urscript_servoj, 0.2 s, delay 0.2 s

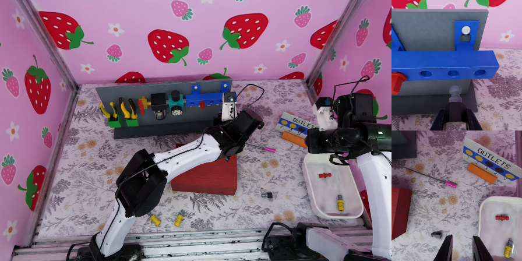R joints -6 65 78 -75 -2 -6, 254 -327 263, 50 -1 -87, -1 -100 0, 24. L joints -56 125 105 -20 -50 -33, 421 -93 190, 90 2 -43, 3 -100 0, 20. Camera -90 42 874, 55 -4 -84, -5 -100 1
servoj([-0.1078, 1.1368, 1.3599, -1.3037, -0.0434, -0.1044]) # right
rq_move(189) # right
servoj([-0.9839, 2.1864, 1.8366, -0.3474, -0.8660, -0.5844]) # left
rq_move(199) # left

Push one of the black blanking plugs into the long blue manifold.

servoj([-0.9753, 2.2047, 1.8616, -0.3427, -0.8856, -0.5766]) # left
rq_move(255) # left
